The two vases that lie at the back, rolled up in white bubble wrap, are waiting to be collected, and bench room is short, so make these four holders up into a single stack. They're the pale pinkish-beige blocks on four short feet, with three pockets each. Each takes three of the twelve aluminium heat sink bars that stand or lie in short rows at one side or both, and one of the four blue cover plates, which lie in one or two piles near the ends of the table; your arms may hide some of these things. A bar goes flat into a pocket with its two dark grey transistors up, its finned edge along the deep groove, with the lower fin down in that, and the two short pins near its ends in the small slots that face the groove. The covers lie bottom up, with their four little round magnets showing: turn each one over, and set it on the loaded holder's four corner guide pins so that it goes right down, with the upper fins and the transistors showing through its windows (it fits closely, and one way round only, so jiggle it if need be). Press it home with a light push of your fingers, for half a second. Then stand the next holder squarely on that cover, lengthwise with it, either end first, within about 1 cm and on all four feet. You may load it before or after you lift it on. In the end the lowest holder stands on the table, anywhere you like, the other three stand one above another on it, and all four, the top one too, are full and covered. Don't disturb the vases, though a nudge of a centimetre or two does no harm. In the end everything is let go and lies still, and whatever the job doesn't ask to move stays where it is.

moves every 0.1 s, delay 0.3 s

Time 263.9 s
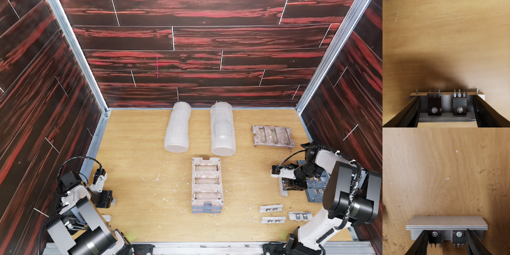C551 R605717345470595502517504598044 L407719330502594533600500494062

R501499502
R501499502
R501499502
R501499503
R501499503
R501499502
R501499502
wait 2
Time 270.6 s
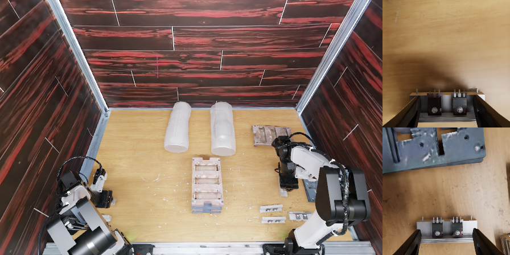C551 R607713343532594493482499402062 L407719330502594533600500494062

R499509501
R499509501
R499510502
R499508502
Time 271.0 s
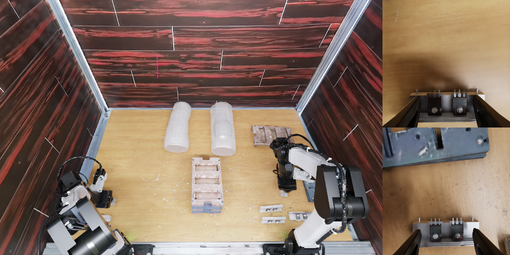C551 R606716343532594493482499402062 L407719330502594533600500494062

R499505502
R499502502
R499501501
R499501501
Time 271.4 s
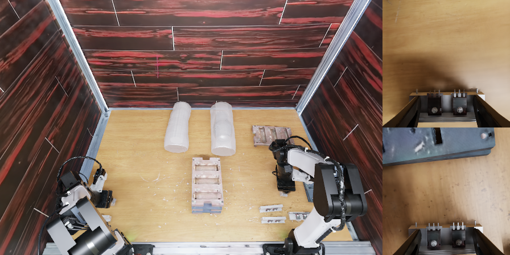C551 R606718343532594493482498402062 L407719330502594533600500494062

R499501502
R499501502
R499501501
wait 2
R499501501500500501460
R499501500500500501460
R499501498499500501460
R499501499499500501460
